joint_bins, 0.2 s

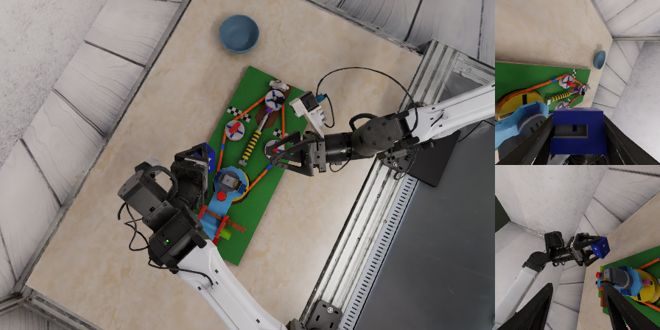R joints 44 74 33 40 10 67, 314 -40 259, 83 56 -1, 21 -33 -92, 71. L joints -19 123 114 -50 41 -48, 453 31 192, 15 -74 -65, 21 -62 76, 56. Camera 318 72 845, 6 -12 -99, -89 -46 0

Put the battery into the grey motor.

128 129 128 129 128 128 194 127 123 126 126 136 101 39
